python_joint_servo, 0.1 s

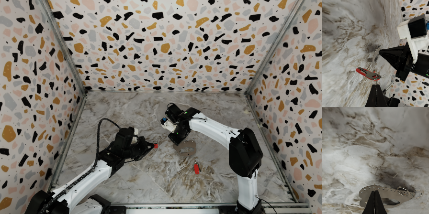R joints 40 117 96 -60 -2 -6, 324 -25 78, 10 12 -99, 72 -69 -1, 2. L joints -27 64 32 -4 25 -68, 261 96 139, 47 -70 -54, 22 -49 84, 2. Camera -115 75 875, 64 -2 -77, -1 -100 2
right.servo_j([0.693, 2.047, 1.675, -1.047, -0.032, -0.108])
right.gripper.move(0.002)
left.servo_j([-0.474, 1.119, 0.559, -0.076, 0.434, -1.179])
left.gripper.move(0.002)

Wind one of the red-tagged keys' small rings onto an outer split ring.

right.servo_j([0.691, 2.047, 1.676, -1.049, -0.032, -0.107])
right.gripper.move(0.000)
left.gripper.move(0.000)
